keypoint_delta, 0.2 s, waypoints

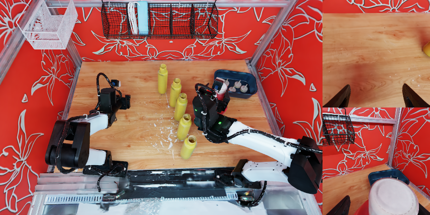R 241 595 449, 46 8 88, 89 -4 -46, 75. L -197 782 536, 15 54 83, 99 -8 -12, 76. Camera 871, 1 86 51, 100 -1 0

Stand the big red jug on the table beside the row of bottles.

R508492476475502504490496515 L525475506511500488523500503
